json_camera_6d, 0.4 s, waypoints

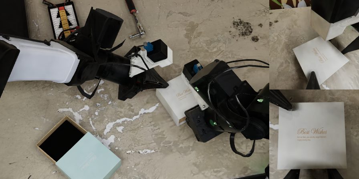R 138 58 776, -23 8 97, 87 -43 24, 49. L 59 -11 787, 87 28 41, -4 86 -50, 0. Camera 725, 0 -50 -87
{"right": {"position": [0.138, 0.058, 0.776], "rotation": [-0.435, -0.900, -0.031, 0.870, -0.429, 0.241], "gripper": 0.049}, "left": {"position": [0.059, -0.011, 0.787], "rotation": [0.492, -0.420, -0.763, -0.042, 0.864, -0.502], "gripper": 0.000}}

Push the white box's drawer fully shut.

{"right": {"position": [0.141, 0.053, 0.762], "rotation": [-0.433, -0.901, -0.038, 0.871, -0.429, 0.241], "gripper": 0.049}, "left": {"position": [0.059, -0.015, 0.777], "rotation": [0.509, -0.428, -0.747, -0.034, 0.857, -0.515], "gripper": 0.000}}
